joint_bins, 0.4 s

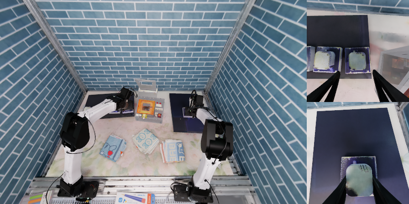R joints -7 115 78 -18 -3 -5, 500 -359 63, 58 -2 -82, -3 -100 0, 50. L joints -25 125 102 -37 -18 -28, 511 128 94, 56 8 -83, 15 -99 0, 75. Camera -30 -91 800, 64 1 -77, 3 -100 1

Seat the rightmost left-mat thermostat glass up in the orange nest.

128 128 128 128 128 128 26 129 141 137 129 127 128 202
